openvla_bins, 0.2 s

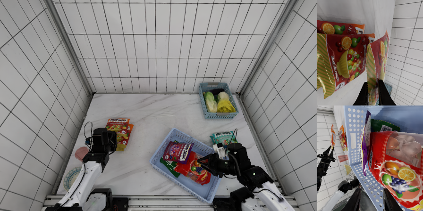R 206 277 767, -72 12 68, 53 72 44, 36. L -244 157 868, 1 -26 97, 0 -97 -26, 12. Camera 890, 0 -65 -76

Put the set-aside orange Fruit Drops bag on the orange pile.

128 128 128 128 128 128 99 128 131 131 129 128 128 1
